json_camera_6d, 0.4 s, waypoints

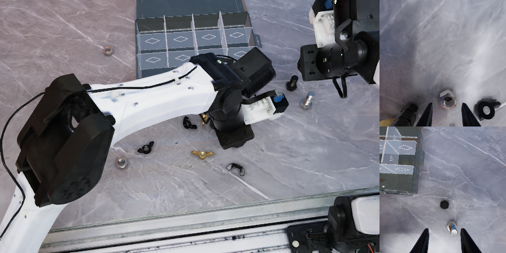R 251 -129 727, -8 -10 99, 99 -12 6, 40. L 99 21 753, 26 39 88, 28 84 -46, 38. Camera 706, 0 -49 -87
{"right": {"position": [0.251, -0.129, 0.727], "rotation": [-0.109, -0.988, -0.110, 0.991, -0.116, 0.063], "gripper": 0.040}, "left": {"position": [0.099, 0.021, 0.753], "rotation": [0.922, -0.371, -0.108, 0.285, 0.842, -0.459], "gripper": 0.038}}

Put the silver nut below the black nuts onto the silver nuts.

{"right": {"position": [0.251, -0.130, 0.727], "rotation": [-0.105, -0.988, -0.110, 0.992, -0.112, 0.065], "gripper": 0.040}, "left": {"position": [0.097, 0.032, 0.770], "rotation": [0.921, -0.374, -0.106, 0.288, 0.840, -0.459], "gripper": 0.040}}
